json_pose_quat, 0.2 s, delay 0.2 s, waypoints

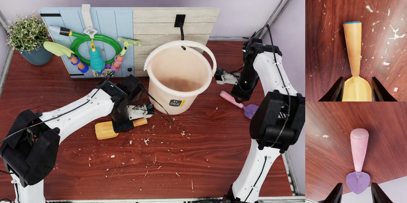R 406 -406 76, -9 -16 -98, 84 -54 1, 43. L 297 45 51, 2 -9 -100, -97 -24 0, 45. Camera -7 -7 861, 44 -6 -90, -2 -100 5
{"right": {"position": [0.406, -0.406, 0.076], "rotation": [0.049, 0.875, 0.475, -0.081], "gripper": 0.043}, "left": {"position": [0.297, 0.045, 0.051], "rotation": [0.030, 0.785, -0.618, 0.038], "gripper": 0.045}}

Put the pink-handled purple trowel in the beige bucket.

{"right": {"position": [0.406, -0.406, 0.075], "rotation": [0.051, 0.875, 0.473, -0.088], "gripper": 0.044}, "left": {"position": [0.303, 0.043, 0.028], "rotation": [0.026, 0.791, -0.610, 0.040], "gripper": 0.046}}
